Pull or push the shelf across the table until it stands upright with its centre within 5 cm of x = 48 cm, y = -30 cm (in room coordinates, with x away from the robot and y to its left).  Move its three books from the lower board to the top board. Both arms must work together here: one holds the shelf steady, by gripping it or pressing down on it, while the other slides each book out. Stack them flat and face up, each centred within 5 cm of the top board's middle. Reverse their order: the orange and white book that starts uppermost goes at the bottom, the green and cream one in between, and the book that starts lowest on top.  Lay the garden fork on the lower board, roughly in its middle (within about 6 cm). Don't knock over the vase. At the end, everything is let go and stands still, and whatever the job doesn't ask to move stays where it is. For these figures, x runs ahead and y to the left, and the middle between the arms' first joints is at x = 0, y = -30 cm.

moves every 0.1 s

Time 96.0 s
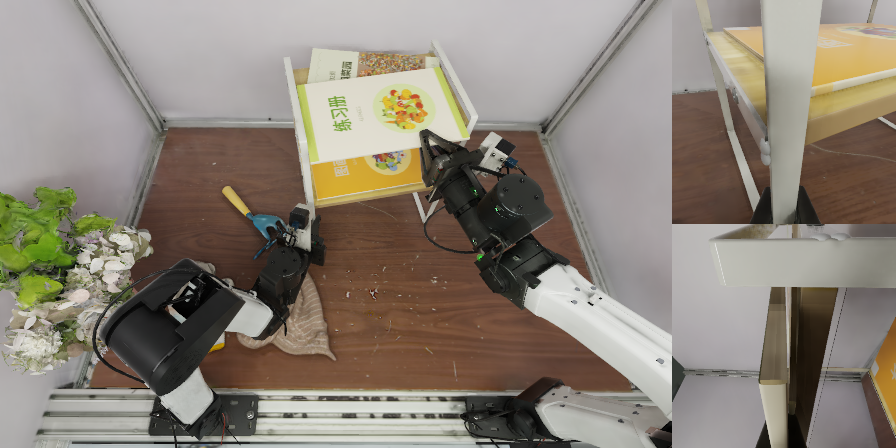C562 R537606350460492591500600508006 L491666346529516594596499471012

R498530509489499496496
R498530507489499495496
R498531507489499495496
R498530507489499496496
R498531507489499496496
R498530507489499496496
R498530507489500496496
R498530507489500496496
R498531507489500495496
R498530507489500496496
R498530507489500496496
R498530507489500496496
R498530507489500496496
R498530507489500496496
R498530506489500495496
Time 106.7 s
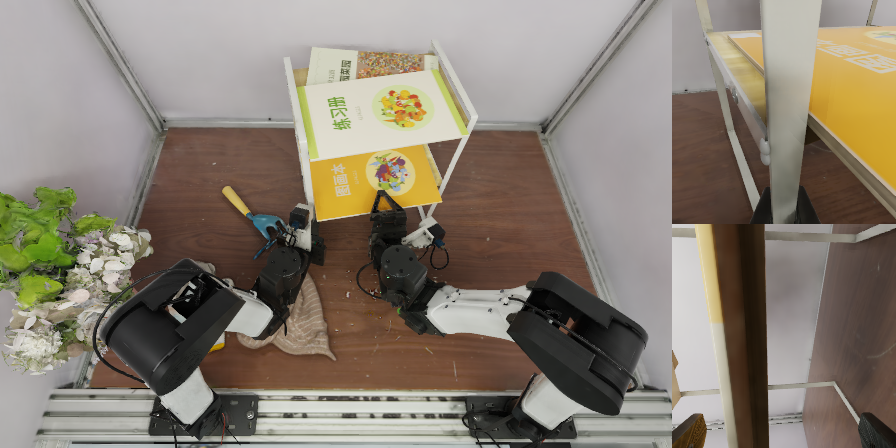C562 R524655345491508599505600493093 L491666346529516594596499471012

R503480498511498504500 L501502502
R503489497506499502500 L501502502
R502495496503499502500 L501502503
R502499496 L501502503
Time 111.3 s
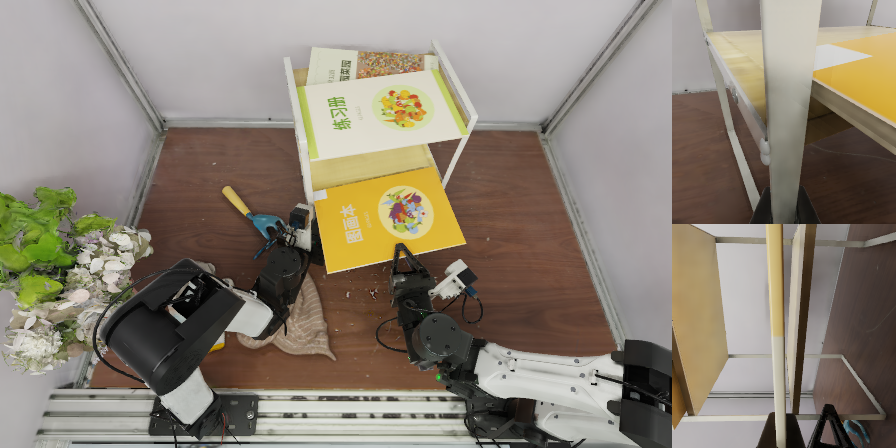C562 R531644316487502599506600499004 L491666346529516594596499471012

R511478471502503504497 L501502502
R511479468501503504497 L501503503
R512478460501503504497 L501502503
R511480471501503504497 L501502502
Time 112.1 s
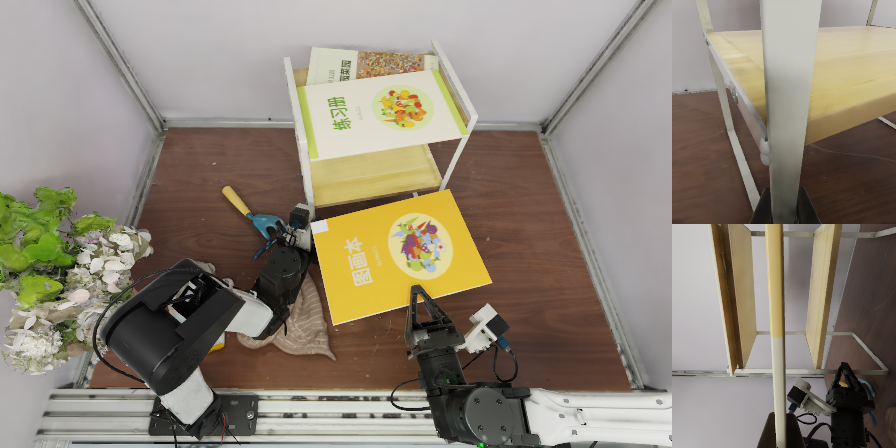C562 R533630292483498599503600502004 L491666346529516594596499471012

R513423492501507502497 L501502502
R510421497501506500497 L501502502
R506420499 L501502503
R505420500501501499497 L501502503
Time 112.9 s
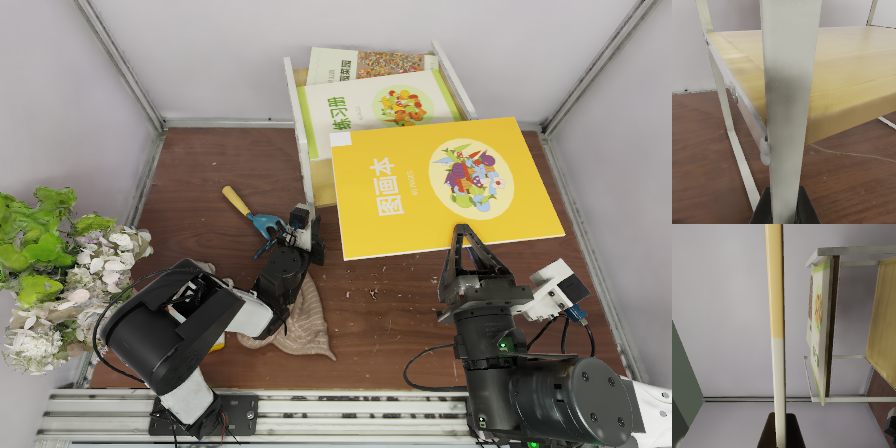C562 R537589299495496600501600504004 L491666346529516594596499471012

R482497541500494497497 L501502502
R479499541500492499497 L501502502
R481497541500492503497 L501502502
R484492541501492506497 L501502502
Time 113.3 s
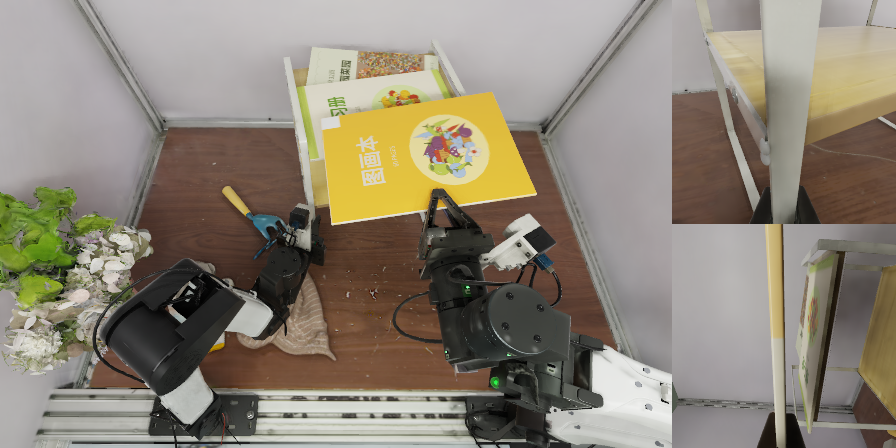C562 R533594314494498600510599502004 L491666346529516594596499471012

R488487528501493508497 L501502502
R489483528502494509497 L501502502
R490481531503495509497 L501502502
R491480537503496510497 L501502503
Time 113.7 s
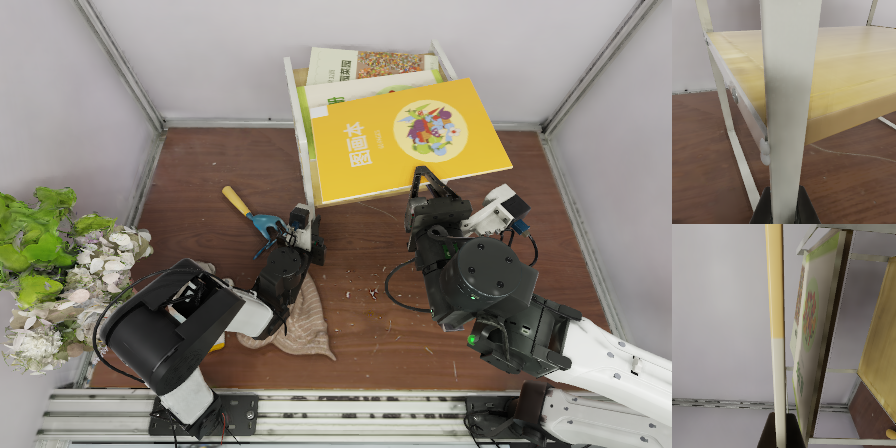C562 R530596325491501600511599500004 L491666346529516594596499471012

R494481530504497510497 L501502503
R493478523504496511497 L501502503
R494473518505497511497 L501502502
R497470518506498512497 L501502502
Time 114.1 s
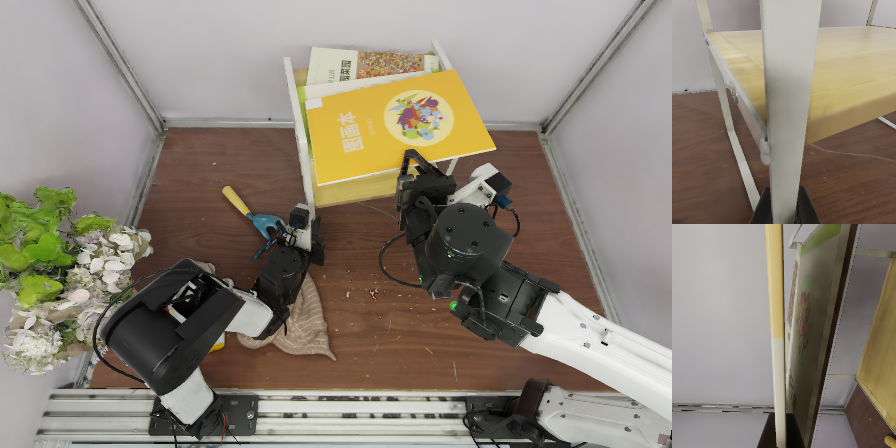C562 R528599334490503599512599498004 L491666346529516594596499471012

R499472516506499511497 L501503502
R500473513506499511497 L501502502
R500471511507499511497 L501502502
R501471509507500511497 L501503502
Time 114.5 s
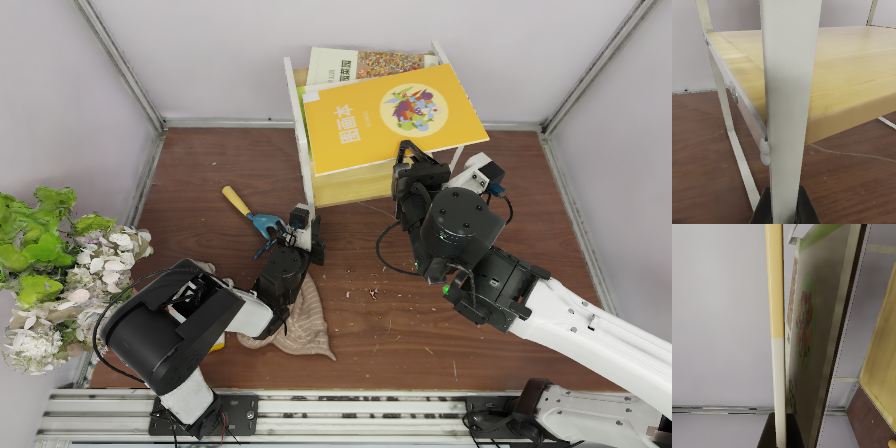C562 R527600338489504599511599498004 L491666346529516594596499471012

R501471508507500510497 L501502503
R501471508506500510497 L501502502
R501470509506500510497 L501502502
R502471507506500510497 L501502502
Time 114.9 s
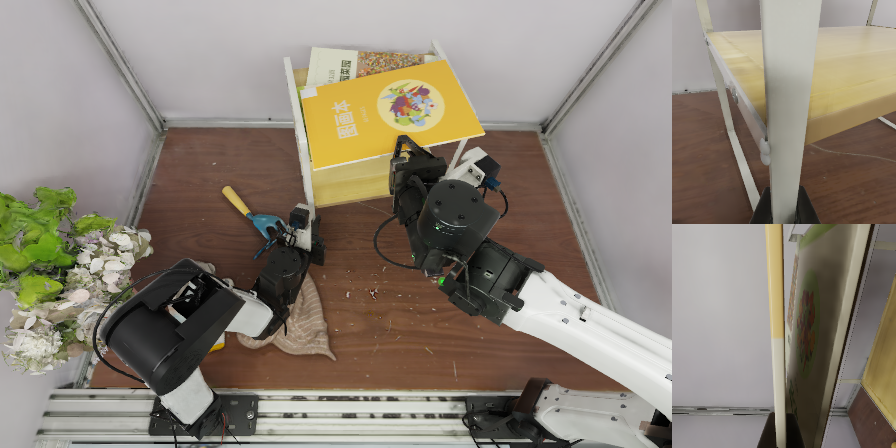C562 R526600341488503599511599498004 L491666346529516594596499471012

R503471504506501510497 L501503502
R504471501506501510497 L501502502
R504471501506501510497 L501502502
R504471501506501510497 L501502503
R504471501506501510497 L501502503
R504471501506501510497 L501502502
R504471500506501510497 L501502502
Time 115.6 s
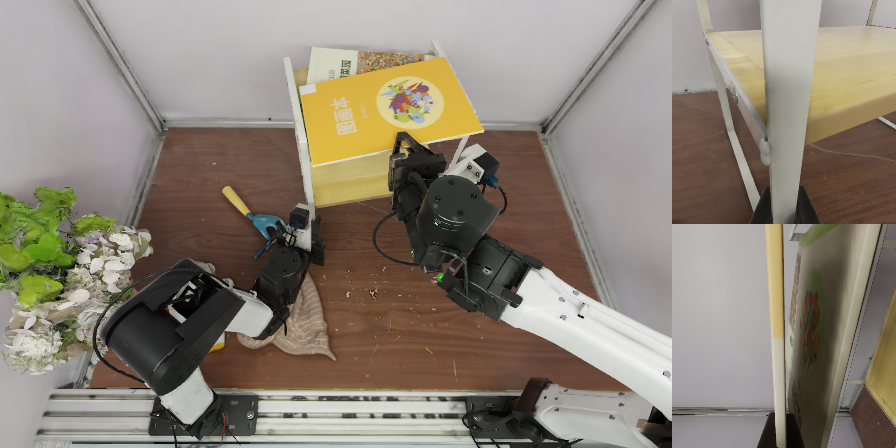C562 R526598342488502599509600499004 L491666346529516594596499471012

R504474500506501509497 L501502502
R504481500505500507497 L501502503
R503487500503500505497 L501502502
R503489499503500504497 L501503502
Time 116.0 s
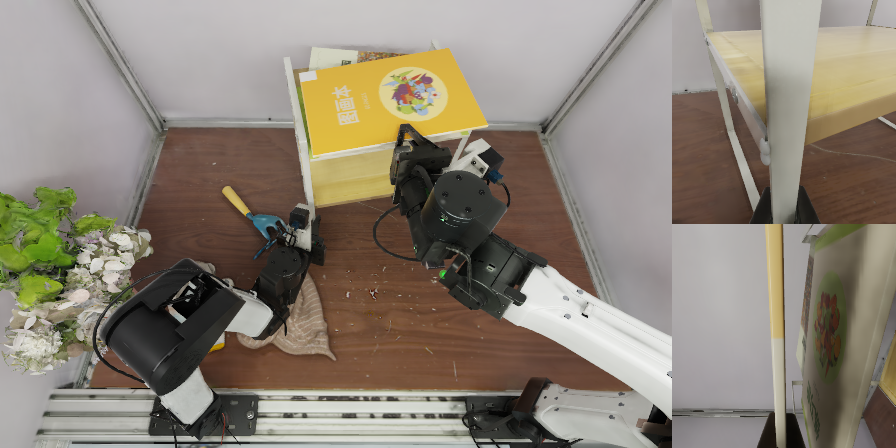C562 R526595342489500599506600501004 L491666346529516594596499471012

R502489499503500504497 L501502502
R502489499503500504497 L501502503
R502489499503500504497 L501502503
R502489499503500504497 L501502502
R502489499503500504497 L501502502
R502490499503500503497 L501502502
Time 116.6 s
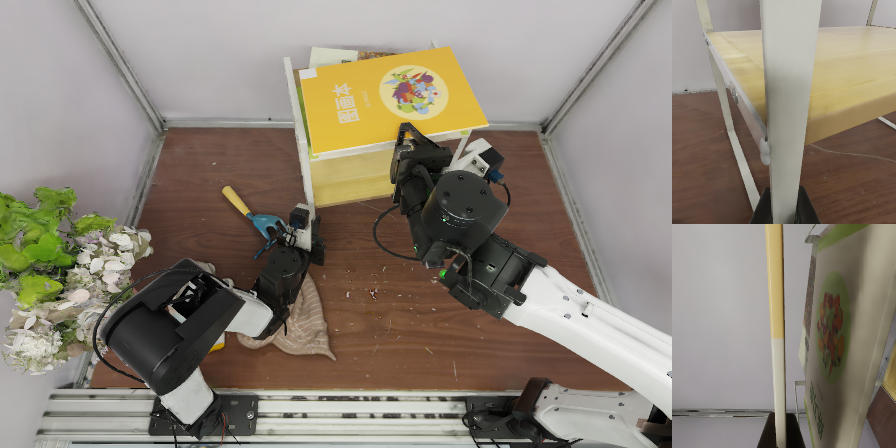C562 R526594342489499599504600502004 L491666346529516594596499471012

R502492499502500503497 L501502502
R502493499 L501502502
R501495499 L501502502
R501495499 L501503503
R501495499 L501502502
R501495499 L501502502
R501496499 L501502502
R501496499 L501502503
R501497499 L501502502
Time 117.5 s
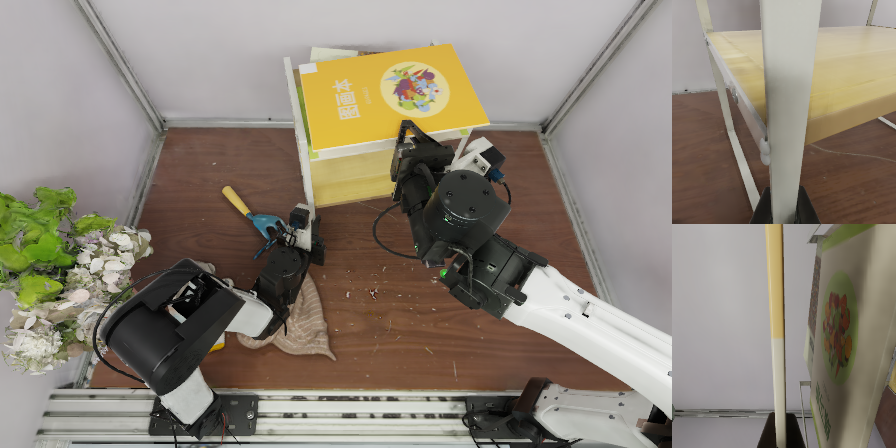C562 R526593342489498599503600503004 L491666346529516594596499471012

R501497499 L501502502
R502506495502500501497 L501502502
R502515491503500501497 L501502503
R502527490503499500497 L501503502
R503534490503500499497 L501502502
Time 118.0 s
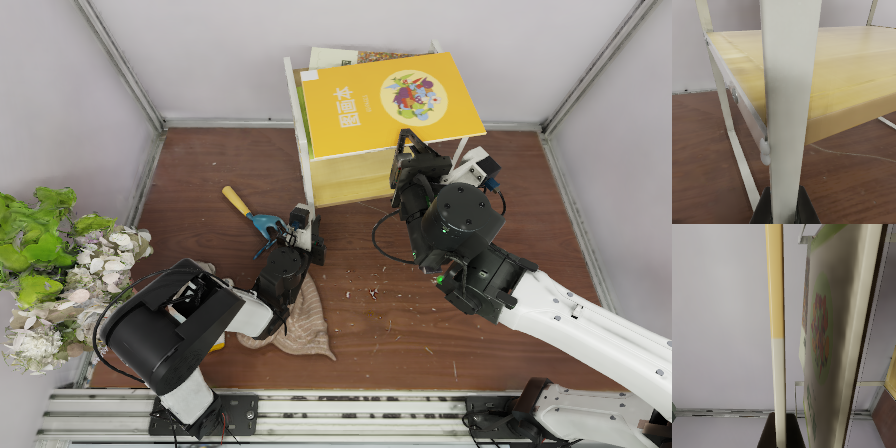C562 R527599342489496599502600504004 L491666346529516594596499471012

R503531491502500499497 L501502502
R503526492502500499497 L501502503
R502525493499500496497 L501503502
R501527495495500492497 L501502502
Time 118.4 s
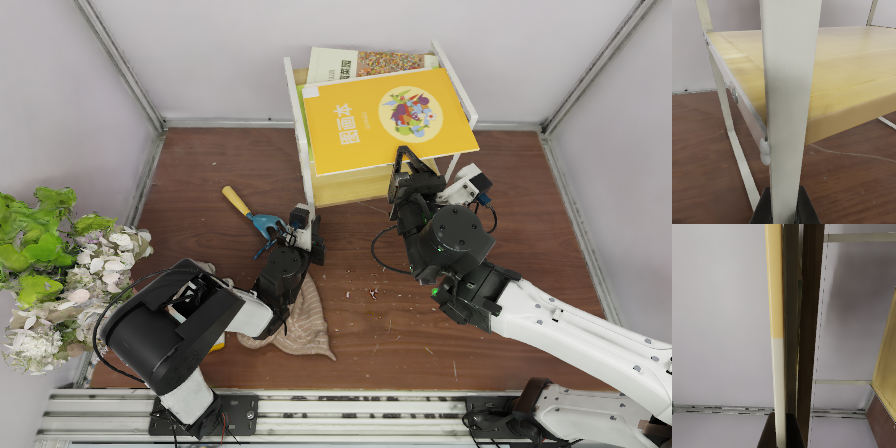C562 R527606341488494599501600506004 L491666346529516594596499471012

R501524495494500491497 L501502502
R501523496494500491497 L501502503
R499524501494501491497 L501502503
R498524507494501491497 L501502502
R497524512494501491497 L501503502
R494524516494500491497 L501502502
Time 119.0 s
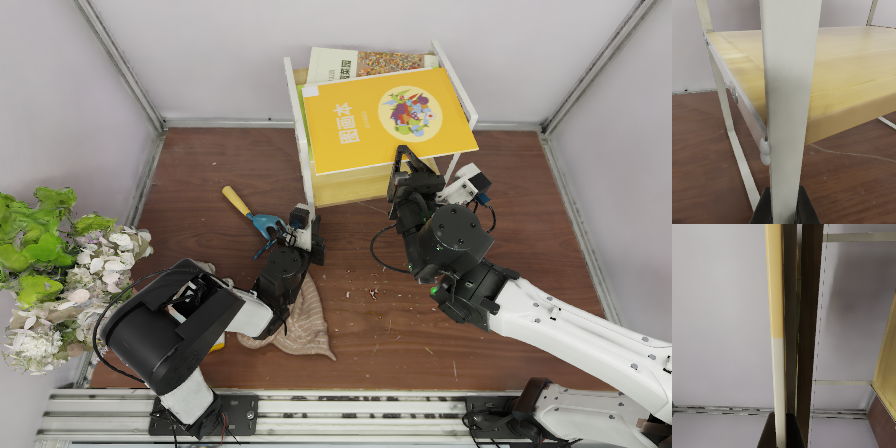C562 R527606342488494599501600506004 L491666346529516594596499471012

R494523514494500491497 L501502503
R494524513494500491497 L501502502
R494524512494500491497 L501503502
R494524514494499491497 L501502502
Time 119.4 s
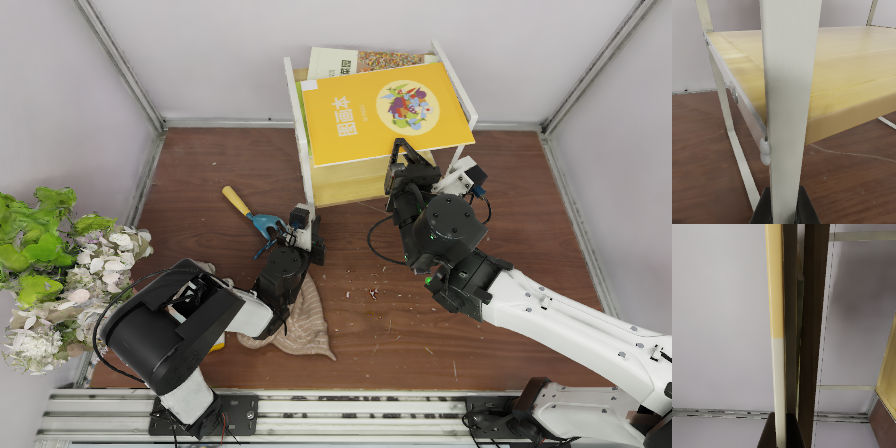C562 R526606345489494599501600507004 L491666346529516594596499471012

R495525512494499491497 L501502503
R494525511494499491497 L501502503
R494525511493500491497 L501502502
R494525512493500491497 L501502502
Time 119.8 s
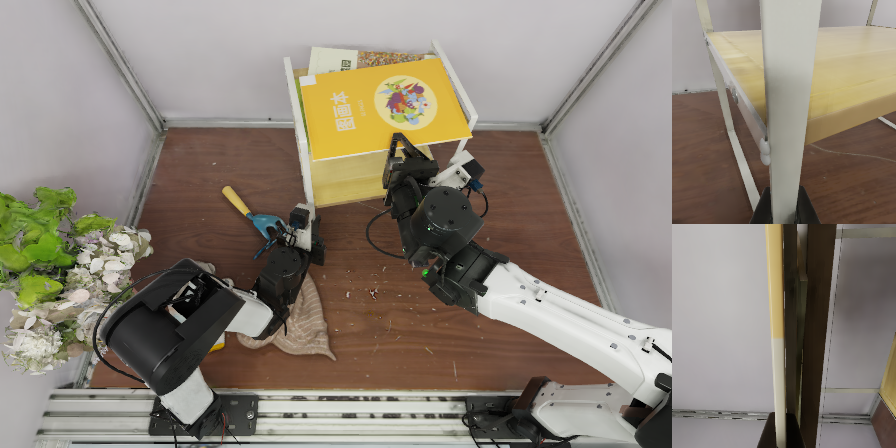C562 R525605348489493599500600507004 L491666346529516594596499471012

R494526511493500491497 L501502502
R496527508493499490497 L501502502
R496527505493500490497 L501502502
R497527504493500490497 L501502502
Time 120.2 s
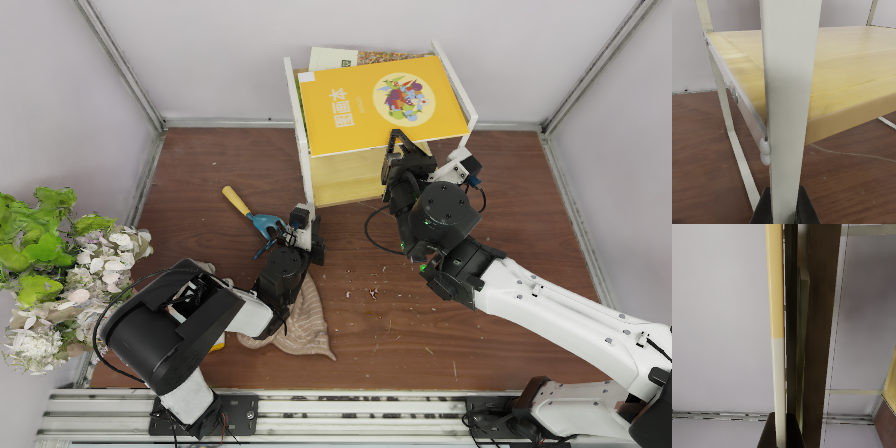C562 R525605349488493599500600507004 L491666346529516594596499471012

R497527504493500490497 L501502503
R497527504493500490497 L501502503
R497527504493500490497 L501502502
R497527504493500490497 L501502502
R496527504493500490497 L501502502
R497526504493500490497 L501503503
R497526504493500490497 L501502502
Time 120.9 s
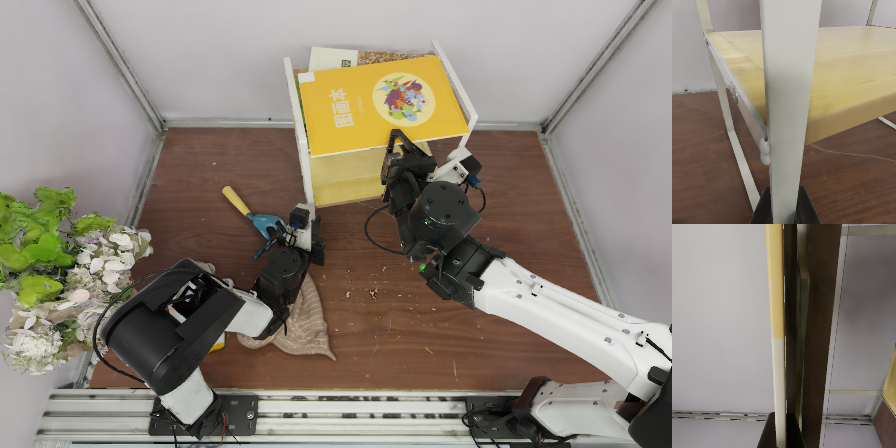C562 R525605349488493599500600507004 L491666346529516594596499471012

R497526503493500491497 L501502502
R497526503493500491497 L501502502
R497526503493500491497 L501503502
R497526503493500491497 L501502502
R497526503493500491497 L501502502
R497525503494500491497 L501502503
R497524503494500491497 L501502503
R498523503494500492497 L501503502
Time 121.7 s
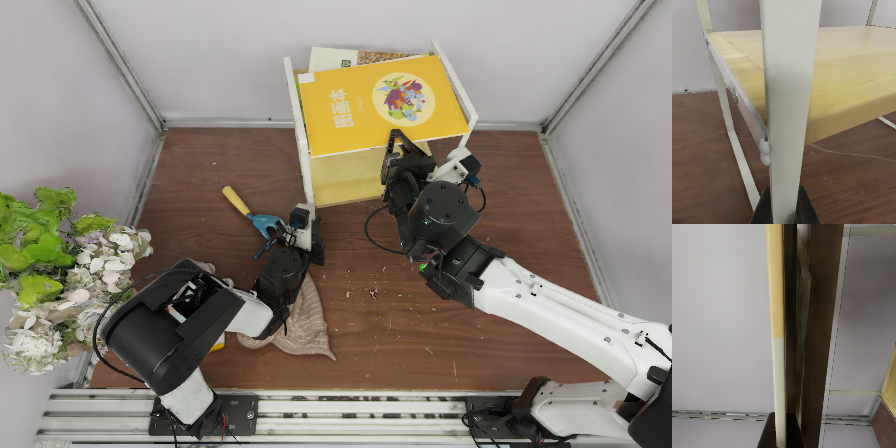C562 R525605349488493599501600507004 L491666346529516594596499471012

R498523503494500493497 L501502502
R499513501497500496540 L501502502500500500536
R501504500500500500540 L501502502500500500536
R501504500500500500540 L501502501500500498521
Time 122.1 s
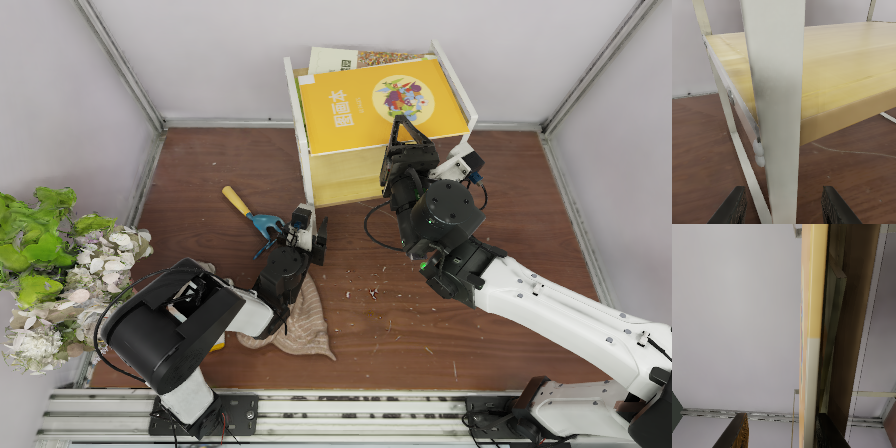C562 R525602349488489599498599510042 L491666346528516595596503471046

R500518500496500496540 L501502500499500495500
R500521501495500495540 L499498491499500494500
R499530502492501493525 L497494482499500494500
R500538494490501492509 L489491470499500494500
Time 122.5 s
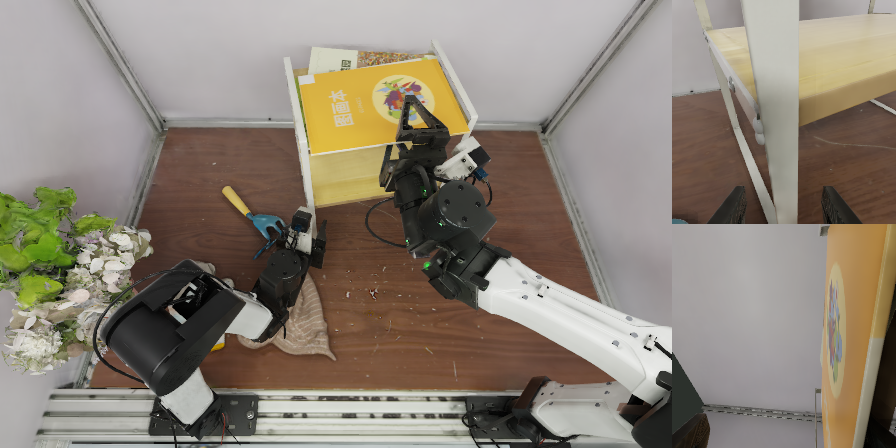C562 R526596348488482598494598517090 L490667344527518595596505471046

R501541486489501491500 L485485462499500493500
R506544475488501491500 L473489468495496491500
R510543467489502491500 L464498476490492491500
R512520467494502497500 L466507484487492491500
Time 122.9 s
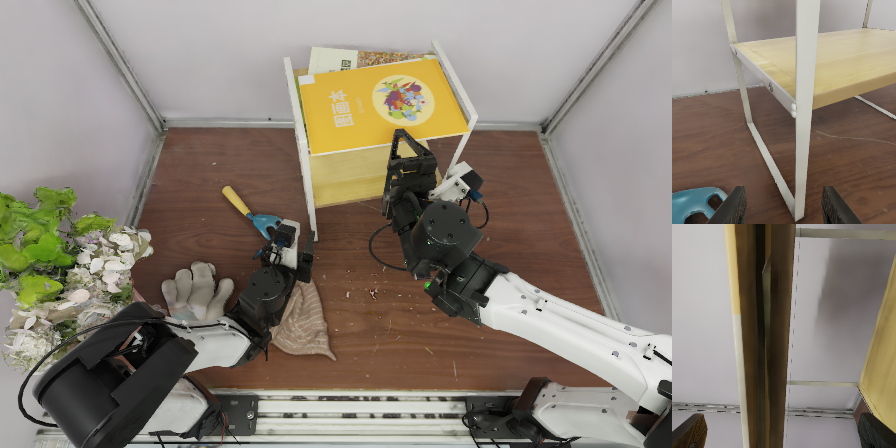C562 R526612343486497599507600504092 L482661335526517595596503474046

R525494471501502504500 L461517492484490491500
R537486479504502507500 L458524497482490491500
R536491484504502506500 L463525497482491492500
R539496490503502506500 L473523499483493491500
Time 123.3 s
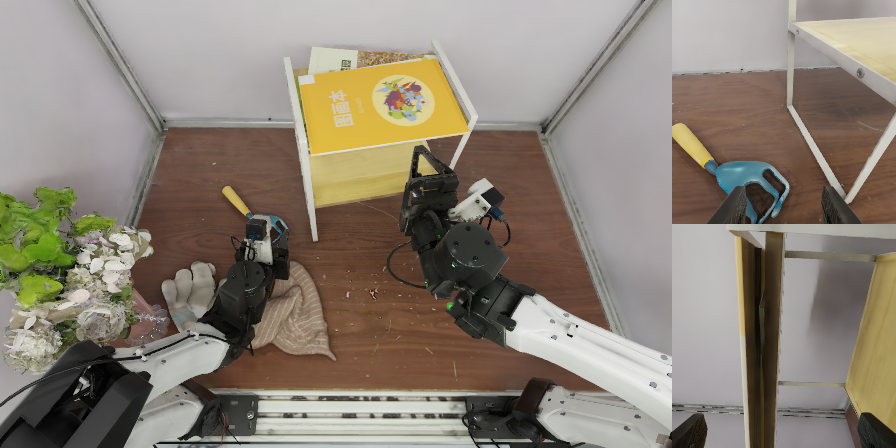C562 R534613337488498599508600503092 L468663336513527595599500487046

R540498494503500506500 L482521502484495491500
R543500495503499506500 L484518507485494491500
R544499494504498507500 L489510509486493490500
R541499493504497507500 L493507509486491490500
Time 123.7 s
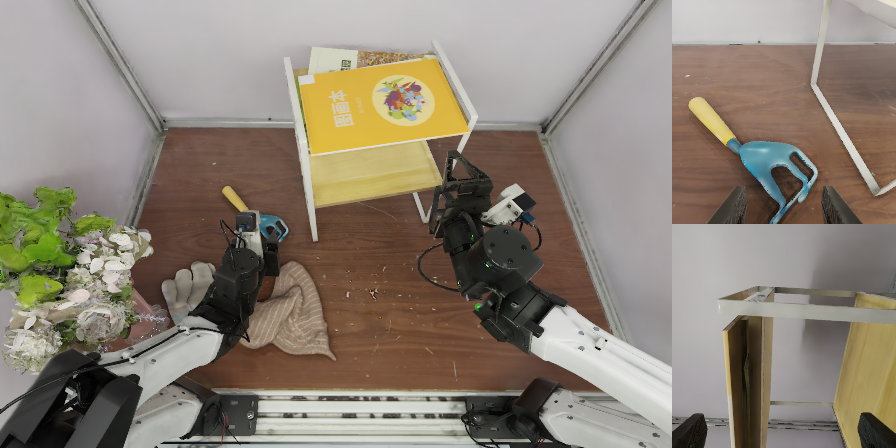C562 R549617338491498600508600502092 L462667338506540592600499494046

R538500493504496507500 L495507507486490490500
R537500494504496507500 L492509506485488491500
R536501494504495507500 L489512505484486492500
R534501493504495506500 L486514505483485493500
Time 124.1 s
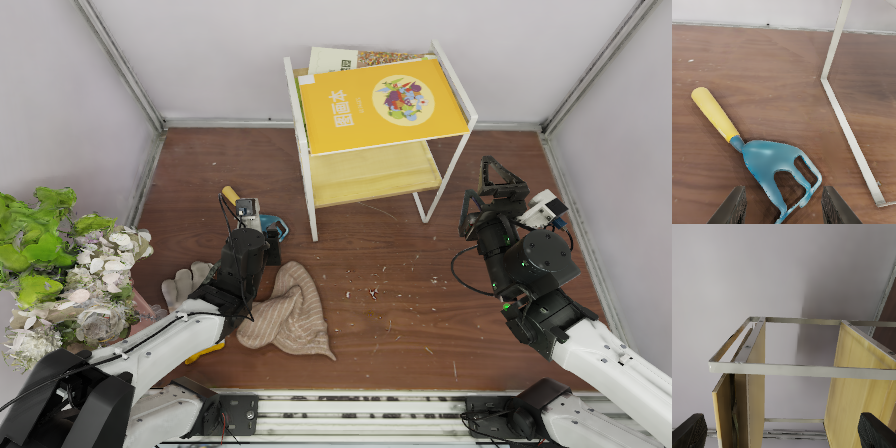C562 R564621339493499600507600501092 L461667342501550586600497501046

R533501493504495506500 L486515505483484494500
R532500493505494506500 L485514505483483494500
R530500493505494506500 L485514504484483494500
R527499493506494505500 L483514505482481494500
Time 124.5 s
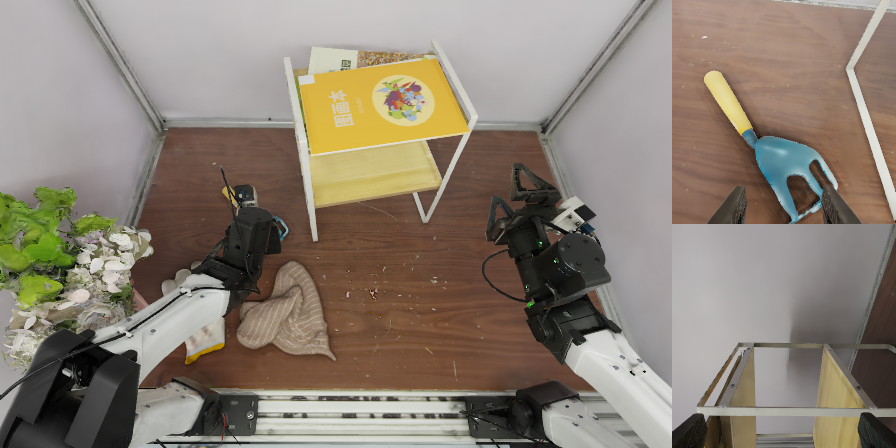C562 R577626339494501600506600499092 L459669345493561579599498511046

R523494493507493505500 L481514507480479495500
R514489492508493505500 L480514509479478496500
R506483492509494505500 L479515507478477496500
R496480492510494504500 L478517504477476497500
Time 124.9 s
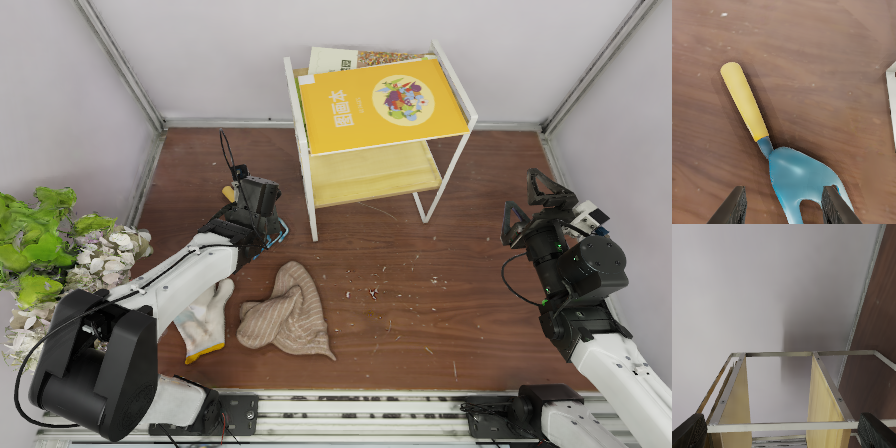C562 R585630339491504600504600497092 L454671352481575563596502527046

R495479492510496504500 L478518503477476497500
R497480492510498504500 L478518502477476498500
R498481492509499504500 L478517501477475498500
R499481493509499503500 L478517500476475499500
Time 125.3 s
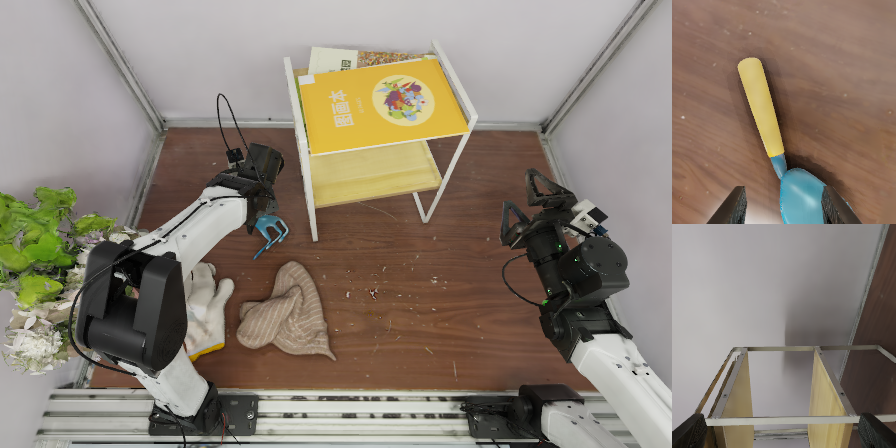C562 R584630339489503599504600498092 L450674359471585543591510541046

R499480493509499503500 L479516499477475499500
R500480493509500503500 L483514491482479499500
R500480493509500503500 L484513488483481500500
R500480493509500503500 L486512487483482500500
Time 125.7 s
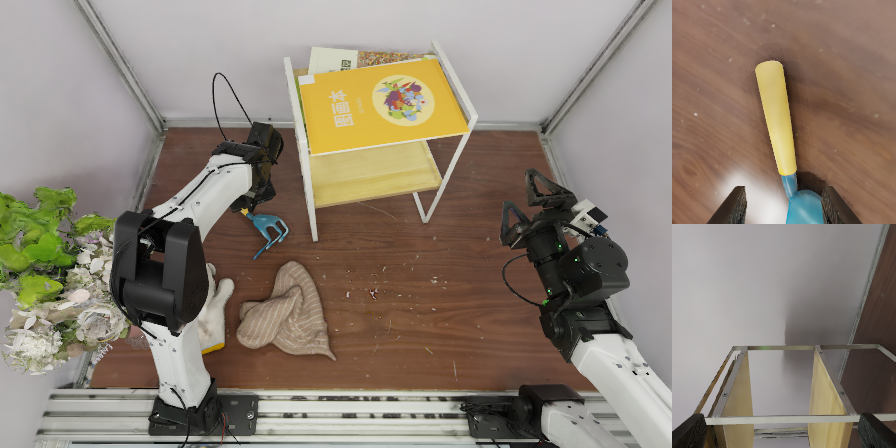C562 R584629339488503599504600498092 L446676363465590526585518550046

R500481493509500503500 L488511493484482500500
R500480493509500503500 L488511492487483499500
R500481493509500503500 L489511487487484499500
R500481493509500503500 L491510487488485499500
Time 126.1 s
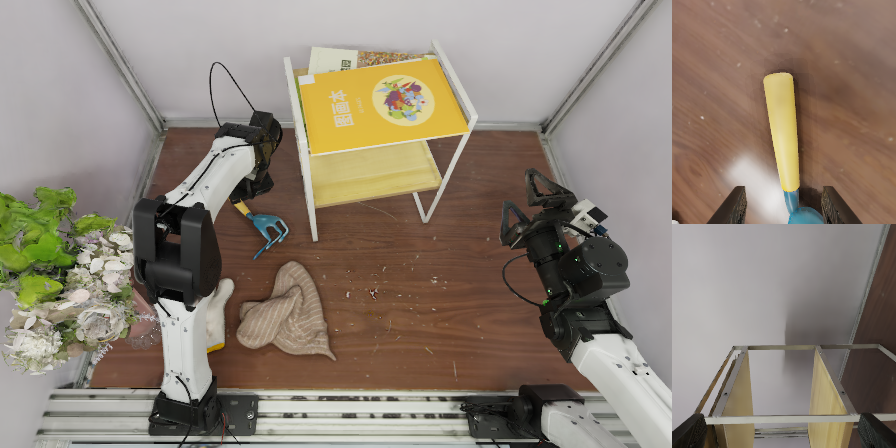C562 R584629339488502599504600498092 L443677366463592515580524555046

R500481493509500503500 L492509490488485499500
R500481493508500503500 L493510490488485499500
R500481493508500503500 L493510488489486499500
R500481493508500503500 L494510484491488499500
